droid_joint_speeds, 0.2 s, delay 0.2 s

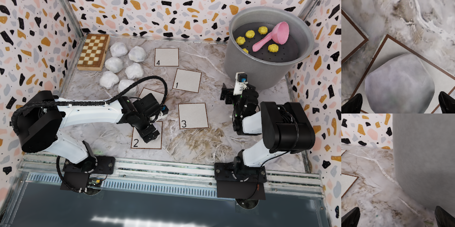R joints 1 89 13 60 0 -4, 365 -293 105, 96 2 -27, 5 -100 8, 92. L joints -55 85 44 -34 0 0, 160 74 43, 14 -21 -97, -82 -58 0, 91. Camera -169 -36 844, 45 2 -89, 5 -100 0

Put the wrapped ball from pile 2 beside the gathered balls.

[0.00, 0.00, 0.00, 0.00, 0.00, 0.00, 0.00, -0.01, 0.01, -0.01, 0.02, -0.01, -0.01, 0.01]
